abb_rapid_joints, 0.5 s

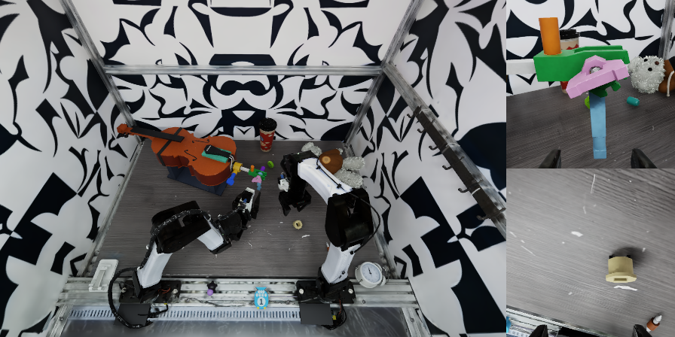R joints 19 104 84 -83 -5 -4, 264 -201 113, -23 1 -97, 36 -93 -10, 53. L joints -57 122 44 82 -35 6, 337 -49 124, 92 -38 3, -38 -92 -7, 45. Camera -137 -39 897, 61 -1 -79, 0 -100 1
T_ROB_R: MoveAbsJ [18.7,103.6,83.9,-82.7,-4.5,-3.8], vmax, fine, tool0;
T_ROB_R: g_MoveTo 52.7;
T_ROB_L: MoveAbsJ [-57.3,122.4,43.8,82.2,-35.5,5.7], vmax, fine, tool0;
T_ROB_L: g_MoveTo 44.9;

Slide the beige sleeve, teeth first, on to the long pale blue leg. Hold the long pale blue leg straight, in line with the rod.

T_ROB_R: MoveAbsJ [18.0,104.3,77.3,-78.4,1.9,-7.4], vmax, fine, tool0;
T_ROB_R: g_MoveTo 53.1;
T_ROB_L: MoveAbsJ [-55.2,125.2,48.7,79.3,-32.7,1.6], vmax, fine, tool0;
T_ROB_L: g_MoveTo 45.5;
